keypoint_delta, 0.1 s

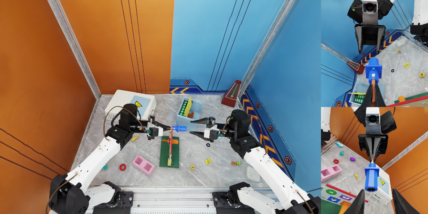R 144 566 355, -98 9 17, 6 -70 71, 45. L 30 573 357, 99 17 4, -8 67 -74, 5. Camera 900, 0 77 64, 100 0 0

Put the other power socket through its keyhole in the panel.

R500500500500503497500497503 L499492501502492507500497499
